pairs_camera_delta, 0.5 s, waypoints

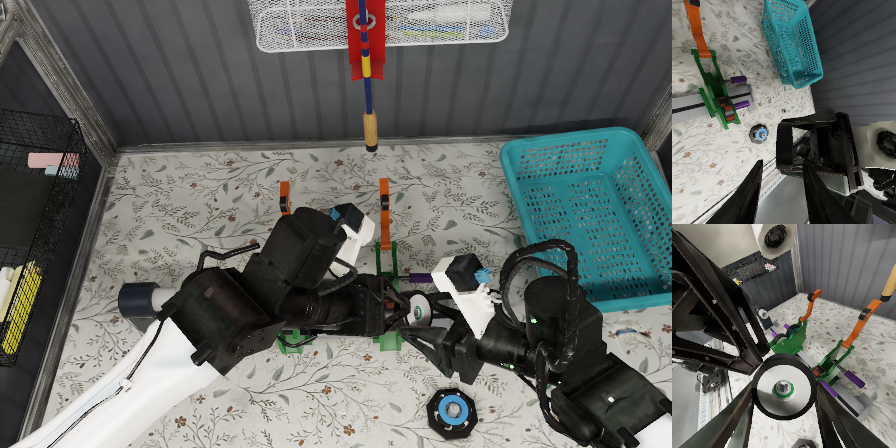R 107 119 692, -79 -17 59, 56 -58 59, 57. L 65 103 667, 74 14 66, 67 -12 -73, 38. Camera 924, -7 -53 -85

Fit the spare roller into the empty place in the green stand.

R: position x=+1 y=+0 z=+0 rotation rx=+0.0 ry=+0.0 rz=-0.1 grip=-5 | L: position x=+15 y=-1 z=+12 rotation rx=+0.6 ry=+0.1 rz=-1.3 grip=+1
